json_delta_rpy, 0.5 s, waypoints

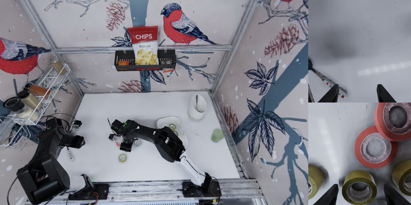R 252 119 21, 3 15 -99, 98 -18 0, 68. L 245 405 94, 28 -6 -96, -20 -98 1, 56. Camera -115 -51 886, 64 -1 -77, -2 -100 -1

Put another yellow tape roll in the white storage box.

{"right": {"position": {"x": -1.9, "y": 0.0, "z": -3.0}, "rotation": {"roll": 0.3, "pitch": 0.1, "yaw": 0.4}}, "left": {"position": {"x": 0.1, "y": 0.0, "z": 0.1}, "grip": 0.66}}
